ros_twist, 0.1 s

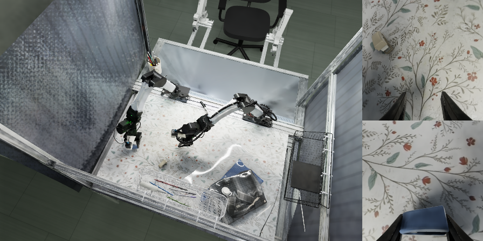R 465 -422 32, 54 17 -82, 23 -97 -4, 57. L 363 -143 70, 38 -51 -78, -90 -38 -19, 44. Camera 866 33 1448, -43 -14 -89, -32 95 0

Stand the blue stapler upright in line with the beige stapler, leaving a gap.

right_twist: {linear: {x: 0.062, y: -0.025, z: 0.041}, angular: {x: 0.09, y: -0.66, z: 0.03}}
right_gripper: {position: 0.053}
left_twist: {linear: {x: -0.102, y: 0.034, z: 0.023}, angular: {x: 0.10, y: 0.02, z: -0.43}}
left_gripper: {position: 0.043}
